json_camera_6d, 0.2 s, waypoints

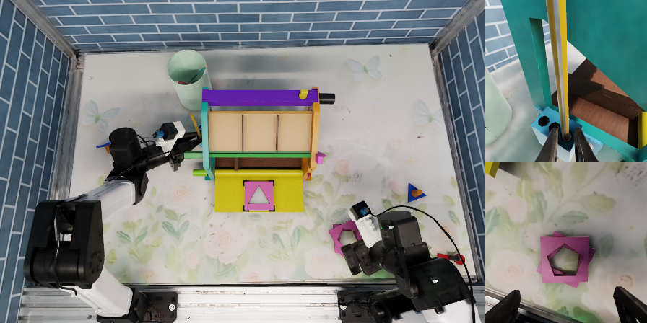R 290 196 747, -10 0 99, 90 -43 9, 91. L -125 -61 821, 85 -40 34, 49 83 -25, 17. Camera 868, -2 -26 -97
{"right": {"position": [0.290, 0.196, 0.747], "rotation": [-0.424, -0.904, -0.044, 0.899, -0.427, 0.095], "gripper": 0.091}, "left": {"position": [-0.125, -0.061, 0.821], "rotation": [0.183, -0.381, -0.906, 0.492, 0.833, -0.251], "gripper": 0.017}}

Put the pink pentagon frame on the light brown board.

{"right": {"position": [0.286, 0.195, 0.769], "rotation": [-0.417, -0.908, -0.047, 0.903, -0.420, 0.090], "gripper": 0.092}, "left": {"position": [-0.125, -0.061, 0.821], "rotation": [0.183, -0.381, -0.906, 0.492, 0.833, -0.251], "gripper": 0.018}}
